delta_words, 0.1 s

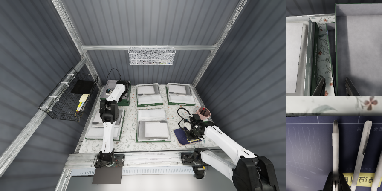R 358 763 189, -1 100 -1, 99 1 17, 7. L -274 685 505, -64 77 4, 7 0 100, 29. Camera 798, 0 78 63, 100 1 0

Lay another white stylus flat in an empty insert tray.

R left 1 up 39 near 1 tipnear 1 close 7 L open 1
